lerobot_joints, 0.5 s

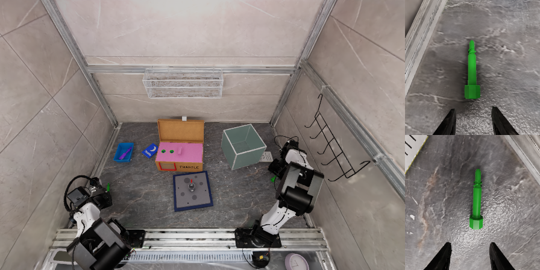R joints -27 99 65 -50 -1 19, 290 -456 69, 9 -4 -99, -73 -69 -4, 44. L joints 51 53 16 -24 17 26, 173 434 44, 53 17 -83, 34 -94 2, 40. Camera -131 -48 905, 65 -1 -76, 0 -100 1
{"right_j1.pos": -27.2, "right_j2.pos": 99.0, "right_j3.pos": 65.1, "right_j4.pos": -49.9, "right_j5.pos": -0.6, "right_j6.pos": 18.8, "right_grip.pos": 47, "left_j1.pos": 51.2, "left_j2.pos": 52.6, "left_j3.pos": 16.1, "left_j4.pos": -24.1, "left_j5.pos": 16.8, "left_j6.pos": 26.0, "left_grip.pos": 42}

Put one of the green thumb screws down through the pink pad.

{"right_j1.pos": -27.4, "right_j2.pos": 99.2, "right_j3.pos": 64.1, "right_j4.pos": -49.6, "right_j5.pos": 1.4, "right_j6.pos": 19.1, "right_grip.pos": 45, "left_j1.pos": 51.6, "left_j2.pos": 51.0, "left_j3.pos": 15.2, "left_j4.pos": -21.0, "left_j5.pos": 18.7, "left_j6.pos": 27.3, "left_grip.pos": 42}
